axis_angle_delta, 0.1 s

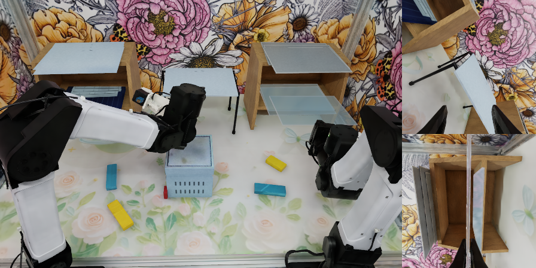R 381 -367 147, 98 -20 -7, -7 1 -100, 3. L 409 62 215, 96 17 -20, 26 -45 86, 57. Camera -246 11 664, 75 -3 -66, -3 -100 2

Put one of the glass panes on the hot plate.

right position: -4.0 0.2 4.6; rotation: -0.10 -0.61 0.79 10.5; gripper: 0.0
left position: -1.4 3.0 -0.9; rotation: 0.81 0.51 -0.30 10.4; gripper: 6.3
